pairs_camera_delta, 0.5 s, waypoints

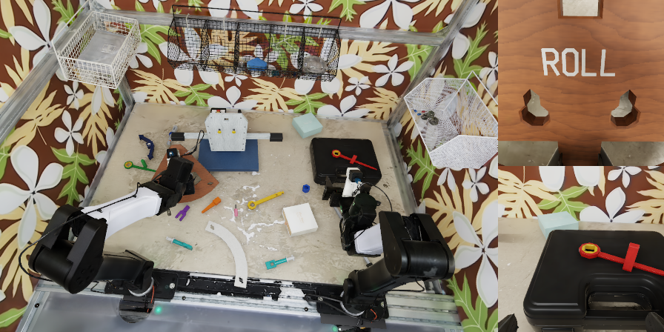R 309 47 922, 2 -69 72, 100 2 -1, 95. L -231 48 937, -10 -16 98, 99 -12 9, 26. Camera 876, 3 -57 -82

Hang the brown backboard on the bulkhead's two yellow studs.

R: position x=+0 y=+0 z=+0 | L: position x=+64 y=-57 z=-9 rotation rx=+22.4 ry=+0.4 rz=+1.6 grip=-26
